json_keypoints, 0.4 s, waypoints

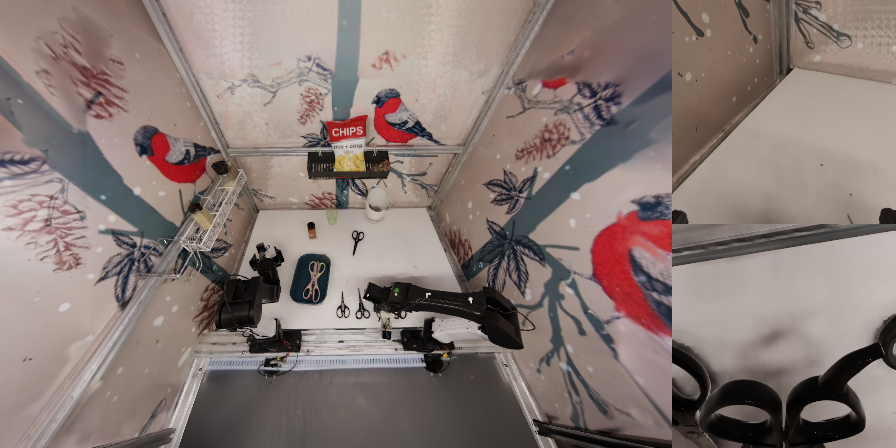R 120 -139 53, 23 -3 -97, 15 99 0, 20. L 354 396 117, 88 43 -20, 43 -90 -3, 86. Camera -120 59 894, 64 0 -77, -1 -100 -1
{"right": {"points": [92.5, -135.3, 169.7, 117.0, -159.1, 52.9, 123.1, -119.4, 53.0]}, "left": {"points": [247.8, 345.0, 141.3, 376.4, 348.5, 115.5, 330.7, 444.3, 118.9]}}

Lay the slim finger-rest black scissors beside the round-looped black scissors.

{"right": {"points": [100.9, -130.5, 131.4, 132.1, -143.9, 15.9, 133.0, -124.0, 15.6]}, "left": {"points": [247.8, 345.0, 141.1, 376.4, 348.4, 115.4, 330.7, 444.2, 118.8]}}
